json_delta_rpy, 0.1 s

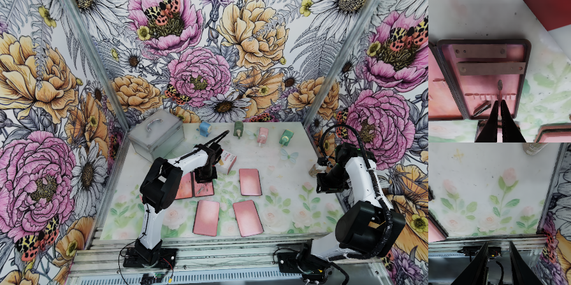R 242 -394 154, -1 0 -100, 0 -100 0, 33. L 329 101 31, 0 -2 -100, 16 -99 2, 6. Camera -130 66 885, 64 0 -76, 3 -100 2

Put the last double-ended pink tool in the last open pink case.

{"right": {"grip": 0.34}, "left": {"position": {"x": 1.3, "y": -1.2, "z": -0.2}, "rotation": {"roll": -0.8, "pitch": 0.3, "yaw": -0.2}, "grip": 0.01}}
